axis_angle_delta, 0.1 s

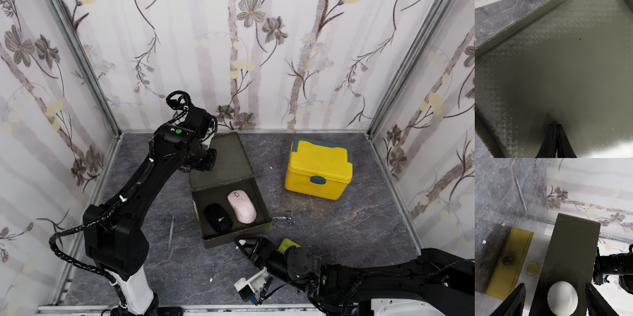R 160 37 170, 55 81 -18, -6 26 97, 59. L 398 151 223, 42 -14 -90, -30 -95 1, 0. Camera -119 61 886, 63 -1 -78, -1 -100 1

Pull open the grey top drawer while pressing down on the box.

right position: 0.4 0.0 0.5; rotation: 0.48 -0.55 -0.69 1.3; gripper: 6.0
left position: -3.4 -0.6 2.1; rotation: -0.04 0.32 0.95 16.2; gripper: 1.1
